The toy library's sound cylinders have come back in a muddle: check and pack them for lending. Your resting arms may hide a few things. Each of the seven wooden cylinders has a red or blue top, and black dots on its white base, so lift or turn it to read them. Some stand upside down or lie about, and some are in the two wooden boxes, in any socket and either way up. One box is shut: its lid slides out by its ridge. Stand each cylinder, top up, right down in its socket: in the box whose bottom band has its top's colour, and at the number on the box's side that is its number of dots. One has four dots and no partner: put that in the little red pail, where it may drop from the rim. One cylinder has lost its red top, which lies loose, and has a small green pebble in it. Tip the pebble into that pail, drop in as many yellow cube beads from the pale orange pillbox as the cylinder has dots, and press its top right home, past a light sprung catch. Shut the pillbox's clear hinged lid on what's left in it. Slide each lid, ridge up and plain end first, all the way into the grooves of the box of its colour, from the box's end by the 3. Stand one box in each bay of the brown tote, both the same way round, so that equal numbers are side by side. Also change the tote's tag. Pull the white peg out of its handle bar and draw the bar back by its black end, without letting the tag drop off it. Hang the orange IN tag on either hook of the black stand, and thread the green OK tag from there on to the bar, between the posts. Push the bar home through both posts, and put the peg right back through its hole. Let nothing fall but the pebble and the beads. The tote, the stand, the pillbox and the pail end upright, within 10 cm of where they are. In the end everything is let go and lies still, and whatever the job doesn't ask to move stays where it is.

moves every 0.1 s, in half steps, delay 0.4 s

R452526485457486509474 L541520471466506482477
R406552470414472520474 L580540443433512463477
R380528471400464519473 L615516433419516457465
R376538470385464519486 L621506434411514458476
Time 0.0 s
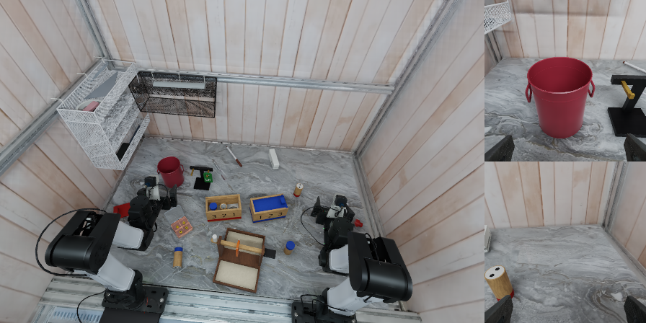C550 R590685362523516596597499477093 L422693384508524597599491494093

R372562458365466513466 L618520426398508469465
R371554446360464510473 L613530415389504480476
R375538446364468503486 L604534410386498493465
R385540445365470497500 L596532409386492505476
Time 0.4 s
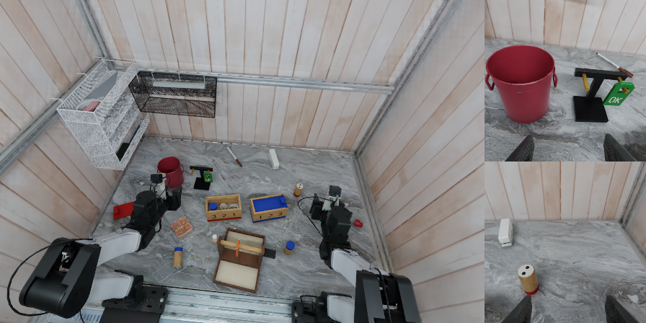C550 R579679366510536593599499490054 L440688378525541588595471487048

R392552456376474490500 L592534407387486517493
R404558467390478486500 L590528407390482527500
R448550454420488489500 L603524428409484531500
R484532447449496492500 L613522449425486533500
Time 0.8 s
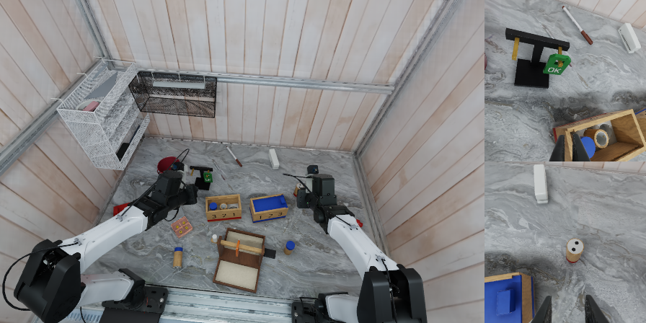C550 R559679371494577564600501509028 L463685368535573559591458497000

R507514441469502495500 L566520458449488528500
R510500461482502498500 L512518462466488520500
R505496477490502499500 L470512463478490517500
R504494485494502501500 L465504478485490512500
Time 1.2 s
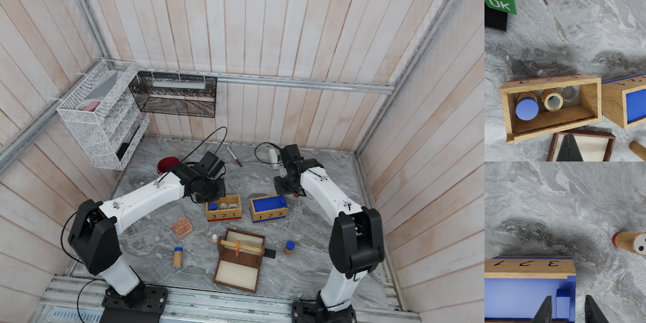C550 R545686373493596527598501519028 L487685360526594524594470514000

R501494492 L478500486491494507500
R500494496 L483498492493496505500
R500492500 L487496495496496502500
R500494502 L494496499
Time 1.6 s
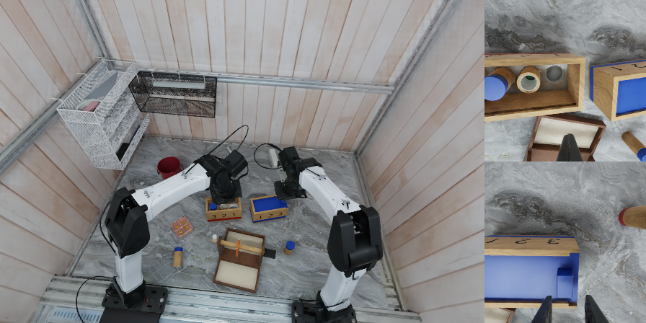C550 R546688368495598520598501519028 L491687355519597513596478520000

R500494502 L500496500
R500496502 L502494502
R500496502 L502494502
R500496502 L502496502
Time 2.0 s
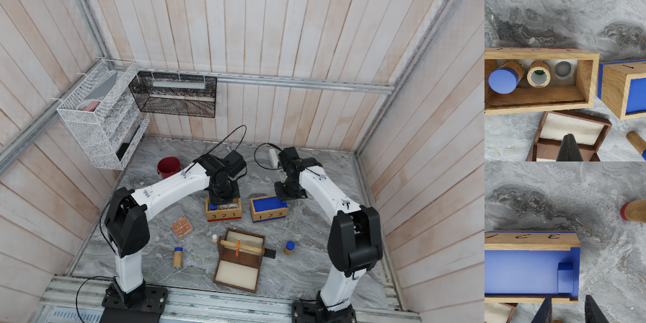C550 R546687367495598519598502518028 L489687354517598510596481523000

R500496502
hold
hold
hold
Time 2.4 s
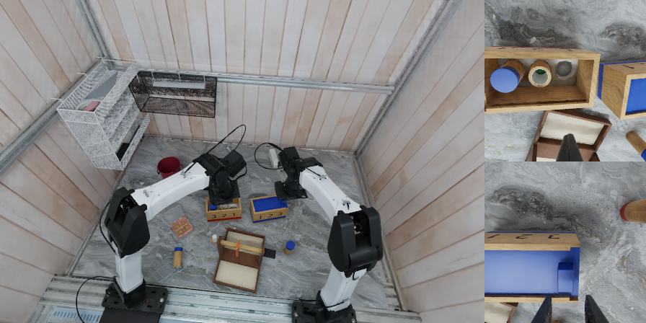C550 R546687367495598519598502518028 L489687354517598510595481523000

hold
R498514502
R496526504
R496534504
R496542498
R498536496
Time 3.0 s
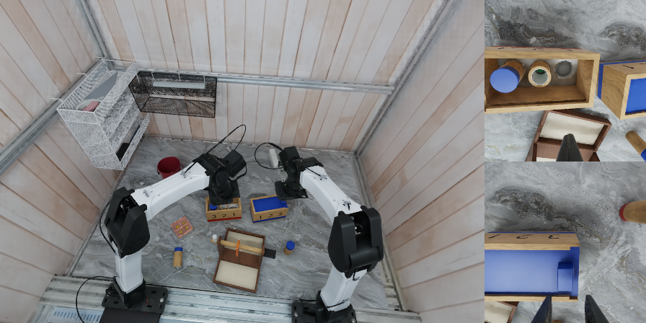C550 R546687368495598520598502518028 L489687354517598510595481523000

R498536496
R498538496494498499500
R497544494494498497500
R497548494492498497500
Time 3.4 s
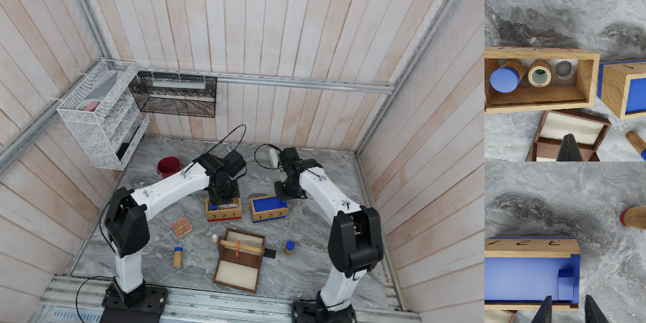C550 R546688369494597522598502518028 L489687354517598511595481523000

R497550494492498497500
R499546494492498497500
R499544492490498497500
R499540490490498497500
